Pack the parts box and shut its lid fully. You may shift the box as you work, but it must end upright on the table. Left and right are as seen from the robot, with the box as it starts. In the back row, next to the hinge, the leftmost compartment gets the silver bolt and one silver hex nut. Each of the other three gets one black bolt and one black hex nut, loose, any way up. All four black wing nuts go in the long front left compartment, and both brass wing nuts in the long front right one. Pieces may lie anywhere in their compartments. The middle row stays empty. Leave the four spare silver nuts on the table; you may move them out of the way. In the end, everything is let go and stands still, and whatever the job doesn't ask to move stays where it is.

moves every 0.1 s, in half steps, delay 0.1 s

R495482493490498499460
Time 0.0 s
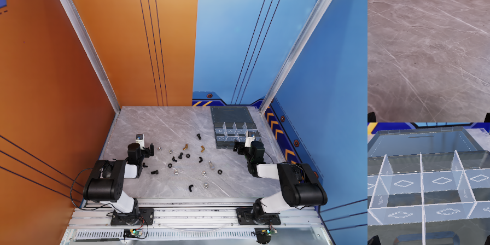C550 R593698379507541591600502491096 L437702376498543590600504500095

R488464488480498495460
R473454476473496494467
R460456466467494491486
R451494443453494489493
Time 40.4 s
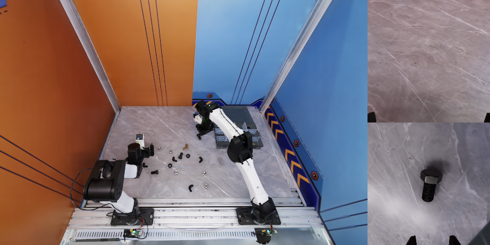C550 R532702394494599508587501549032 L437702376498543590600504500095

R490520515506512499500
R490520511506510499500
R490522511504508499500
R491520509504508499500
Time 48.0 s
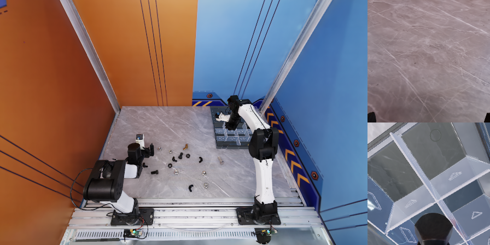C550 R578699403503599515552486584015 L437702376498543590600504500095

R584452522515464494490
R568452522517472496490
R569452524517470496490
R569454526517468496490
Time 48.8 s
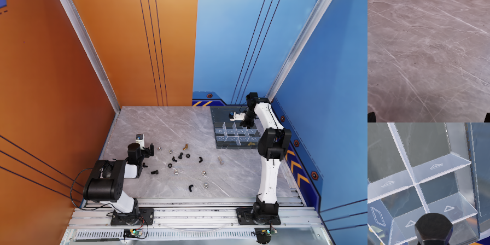C550 R602694407506598521529478593015 L437702376498543590600504500095

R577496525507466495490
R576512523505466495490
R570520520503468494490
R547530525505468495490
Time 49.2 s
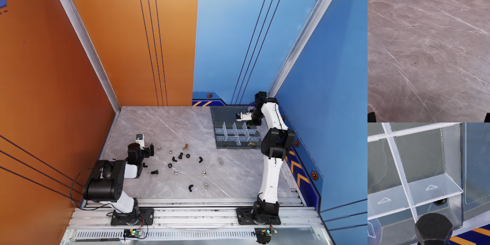C550 R614696410507597523516476596015 L437702376498543590600504500095

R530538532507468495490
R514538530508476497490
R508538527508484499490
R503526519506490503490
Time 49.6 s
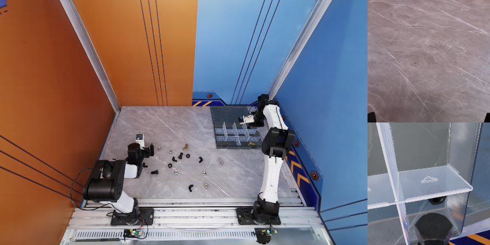C550 R619703413508597524504476597015 L437702376498543590600504500095

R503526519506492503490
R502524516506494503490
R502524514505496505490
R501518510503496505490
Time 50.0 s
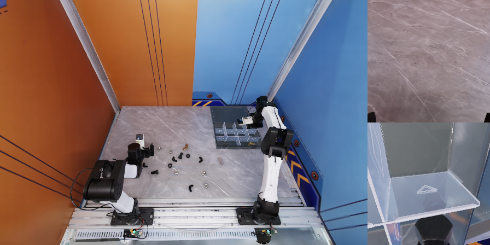C550 R619707415508596525501475597015 L437702376498543590600504500095

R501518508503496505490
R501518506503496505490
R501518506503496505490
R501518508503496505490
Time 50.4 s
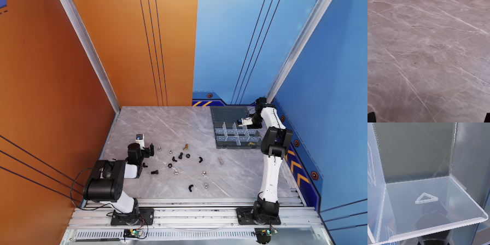C550 R619710416508596525501474597015 L437702376498543590600504500095

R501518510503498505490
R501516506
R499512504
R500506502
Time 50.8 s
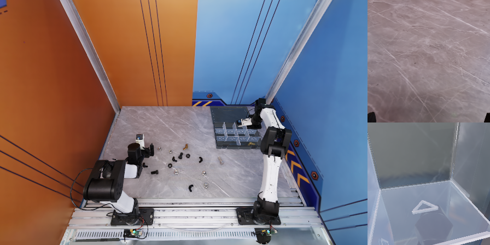C550 R619712417508596526501474597015 L437702376498543590600504500095

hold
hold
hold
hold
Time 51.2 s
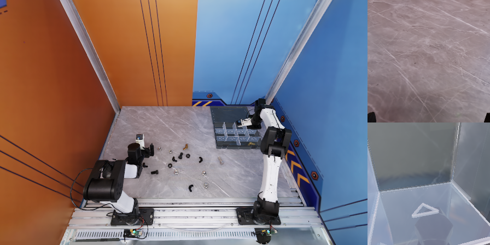C550 R619713417507596526501474596015 L437702376498543590600504500095

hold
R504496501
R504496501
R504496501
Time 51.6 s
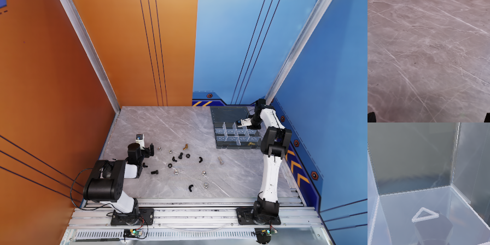C550 R619713417505596527500473596015 L437702376498543590600504500095

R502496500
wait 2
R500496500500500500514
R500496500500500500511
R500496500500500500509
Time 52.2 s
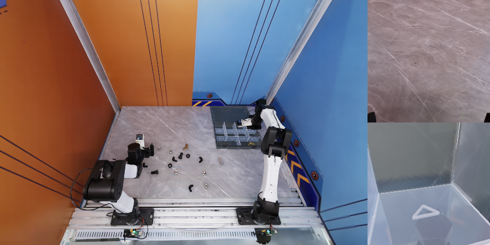C550 R619713417505596527500473596021 L437702376498543590600504500095

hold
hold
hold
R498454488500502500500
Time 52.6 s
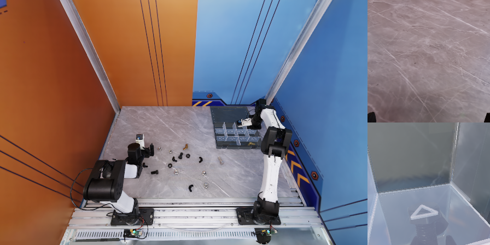C550 R619713417505596527500473596026 L437702376498543590600504500095

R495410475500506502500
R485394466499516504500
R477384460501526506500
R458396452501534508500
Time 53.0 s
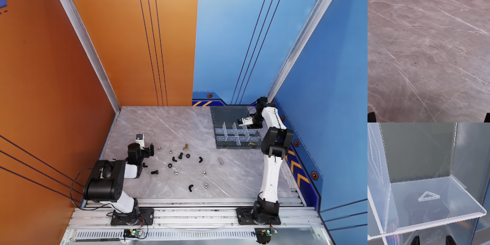C550 R619706414505597525504475597026 L437702376498543590600504500095

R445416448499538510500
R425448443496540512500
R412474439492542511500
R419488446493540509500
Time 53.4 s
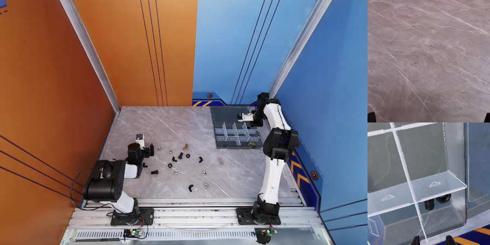C550 R611695407504597524521476595026 L437702376498543590600504500095

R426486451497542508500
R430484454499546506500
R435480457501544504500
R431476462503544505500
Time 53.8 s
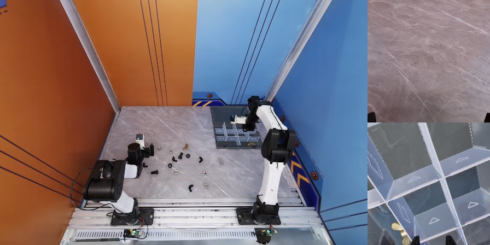C550 R598696398502599516538484591026 L437702376498543590600504500095

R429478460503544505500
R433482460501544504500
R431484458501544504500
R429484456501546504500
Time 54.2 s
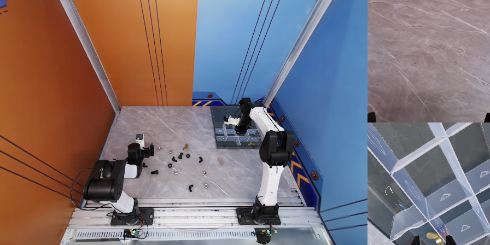C550 R587695392502599514554487583026 L437702376498543590600504500095

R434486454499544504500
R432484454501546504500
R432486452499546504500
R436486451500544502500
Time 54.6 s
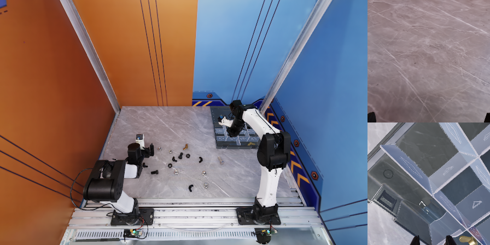C550 R575695386502599512569490572026 L437702376498543590600504500095

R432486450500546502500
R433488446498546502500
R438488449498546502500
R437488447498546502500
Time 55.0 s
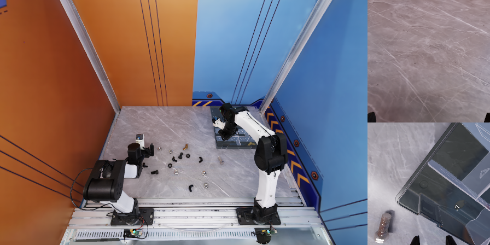C550 R562694379501600509581494559026 L437702376498543590600504500095

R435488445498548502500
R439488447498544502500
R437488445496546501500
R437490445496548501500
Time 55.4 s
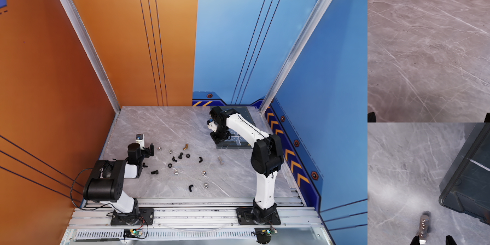C550 R551694372501600506590496543026 L437702376498543590600504500095

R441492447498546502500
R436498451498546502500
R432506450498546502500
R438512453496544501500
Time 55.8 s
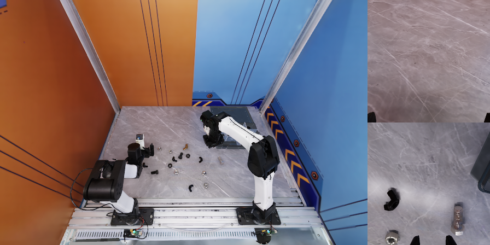C550 R540694365502600503597498525026 L437702376498543590600504500095

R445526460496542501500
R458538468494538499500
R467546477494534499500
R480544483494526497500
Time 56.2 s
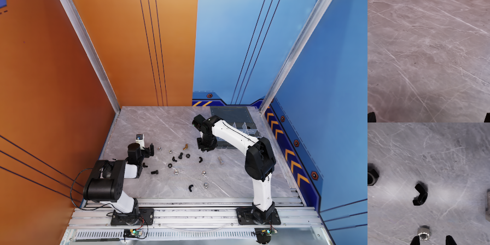C550 R531696359499600501600500509026 L437702376498543590600504500095

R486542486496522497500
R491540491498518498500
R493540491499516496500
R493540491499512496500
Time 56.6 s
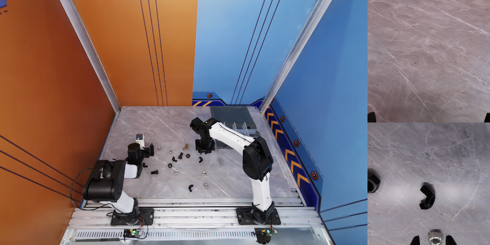C550 R529700357499600500600501498026 L437702376498543590600504500095

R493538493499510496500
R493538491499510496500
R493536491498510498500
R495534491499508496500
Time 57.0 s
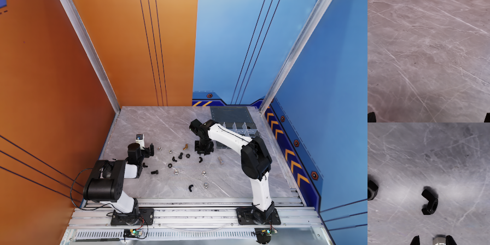C550 R528703357499600499600501493026 L437702376498543590600504500095

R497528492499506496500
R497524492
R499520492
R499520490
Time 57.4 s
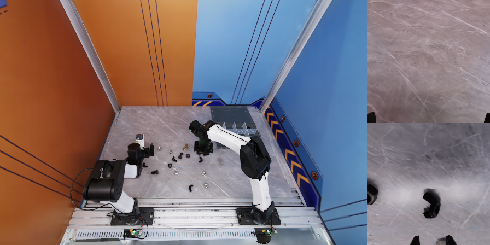C550 R528704357499600499600501491026 L437702376498543590600504500095

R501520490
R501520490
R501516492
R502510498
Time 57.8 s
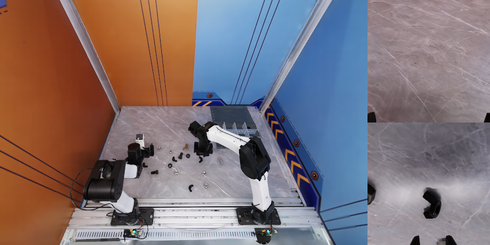C550 R527706356499600498600500490026 L437702376498543590600504500095

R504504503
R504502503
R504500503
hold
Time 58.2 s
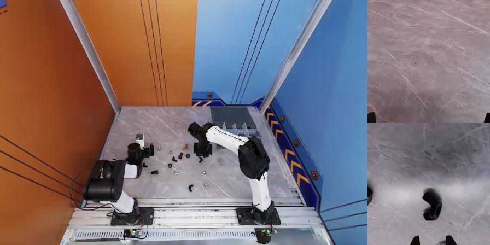C550 R527707356500600498600500490026 L437702376498543590600504500095

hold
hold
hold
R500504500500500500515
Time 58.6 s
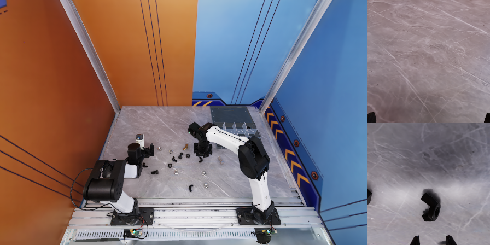C550 R528707356501600498600499490026 L437702376498543590600504500095

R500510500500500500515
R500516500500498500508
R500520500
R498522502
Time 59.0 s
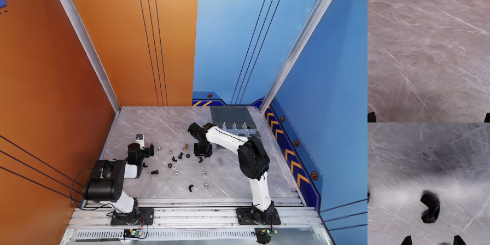C550 R528708356501600498600499490040 L437702376498543590600504500095

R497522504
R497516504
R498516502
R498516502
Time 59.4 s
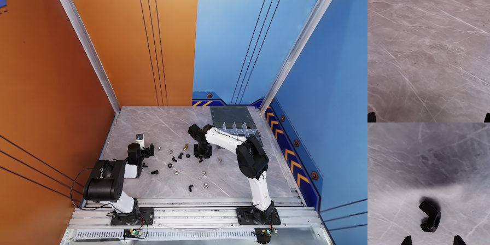C550 R528711356501600498600499490040 L437702376498543590600504500095

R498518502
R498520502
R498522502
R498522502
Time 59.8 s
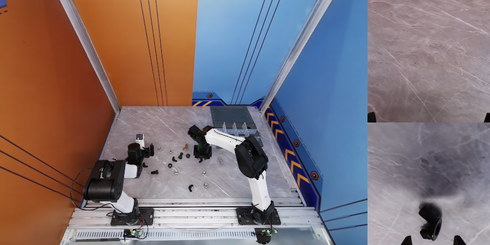C550 R528714356501600498600499490040 L437702376498543590600504500095

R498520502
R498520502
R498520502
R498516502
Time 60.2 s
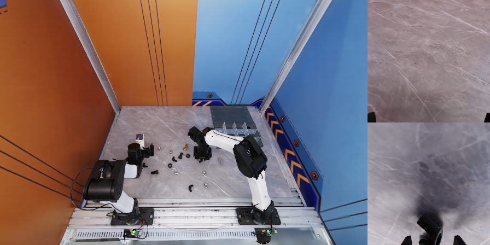C550 R528717356501600498600499490040 L437702376498543590600504500095

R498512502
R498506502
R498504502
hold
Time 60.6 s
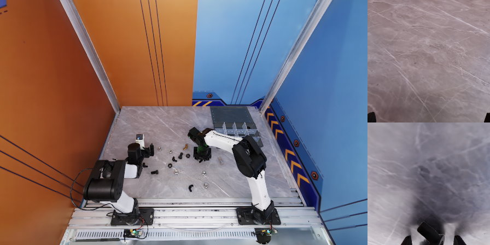C550 R528718356501600499600499490040 L437702376498543590600504500095

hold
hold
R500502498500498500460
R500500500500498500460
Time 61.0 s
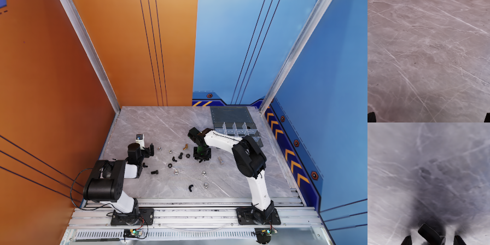C550 R528718356501600499600499490029 L437702376498543590600504500095

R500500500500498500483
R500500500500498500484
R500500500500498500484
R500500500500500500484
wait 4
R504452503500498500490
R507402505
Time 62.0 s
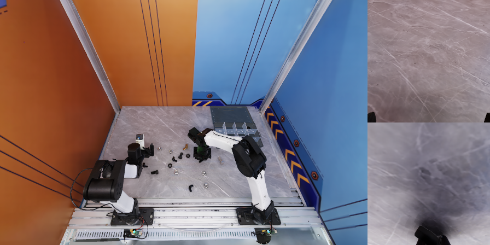C550 R528718356501600499600499491017 L437702376498543590600504500095

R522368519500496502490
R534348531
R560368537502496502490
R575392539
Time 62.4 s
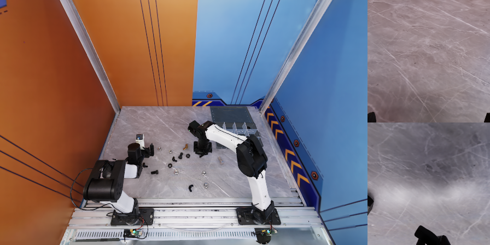C550 R529705360501600499600499493017 L437702376498543590600504500095

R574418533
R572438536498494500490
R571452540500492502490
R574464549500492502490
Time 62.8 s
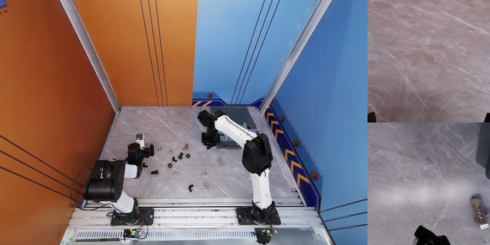C550 R540696368501600498600499493017 L437702376498543590600504500095

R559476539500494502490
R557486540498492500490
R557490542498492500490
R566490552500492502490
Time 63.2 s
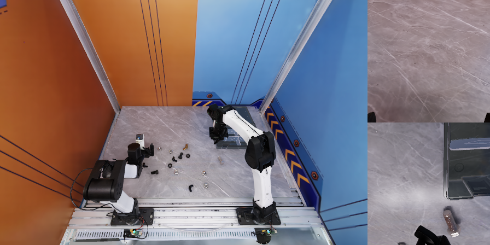C550 R550694375501600498600499495017 L437702376498543590600504500095

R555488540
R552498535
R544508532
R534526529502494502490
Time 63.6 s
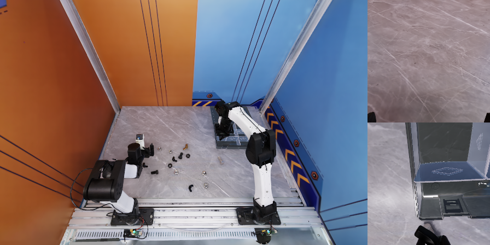C550 R559695382501600497600499496017 L437702376498543590600504500095

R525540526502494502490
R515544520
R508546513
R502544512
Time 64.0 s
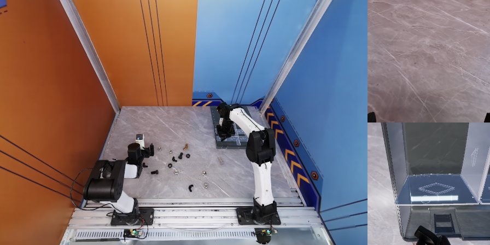C550 R563702384501600496600499499017 L437702376498543590600504500095

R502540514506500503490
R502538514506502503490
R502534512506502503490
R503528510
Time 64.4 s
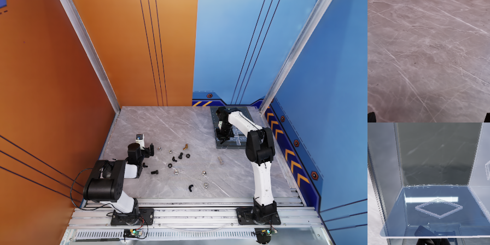C550 R563709383501600496600499500017 L437702376498543590600504500095

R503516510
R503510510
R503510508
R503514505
